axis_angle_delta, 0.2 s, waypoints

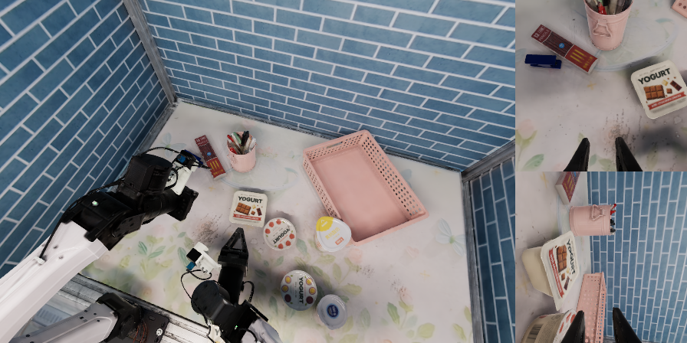R 277 90 121, 97 17 -17, 17 3 98, 26. L 327 245 177, 57 -10 -81, -18 -98 0, 26. Camera 153 -2 752, 45 15 -88, 32 -95 0

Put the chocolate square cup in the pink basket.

right position: 0.3 0.2 -0.8; rotation: 0.20 -0.74 0.64 0.2; gripper: 2.6
left position: -0.1 0.0 0.1; rotation: 0.41 0.91 0.12 0.3; gripper: 2.6
